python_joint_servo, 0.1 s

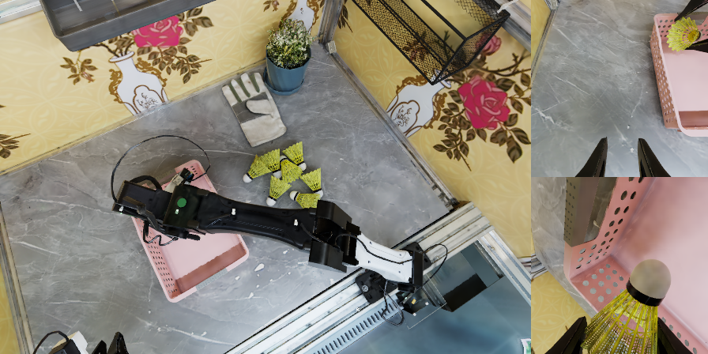R joints 49 143 134 -47 0 104, 404 164 104, 39 42 -82, -70 -45 -56, 60. L joints 1 24 36 -54 0 0, 185 303 173, 74 -1 -67, 0 -100 0, 29. Camera 155 -3 754, 29 -17 -94, -48 -88 1
right.servo_j([0.856, 2.494, 2.339, -0.816, -0.002, 1.818])
right.gripper.move(0.060)
left.servo_j([0.017, 0.420, 0.621, -0.940, 0.006, 0.005])
left.gripper.move(0.029)

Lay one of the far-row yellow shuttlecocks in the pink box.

right.servo_j([0.866, 2.568, 2.276, -0.643, 0.092, 2.015])
right.gripper.move(0.056)
left.gripper.move(0.030)
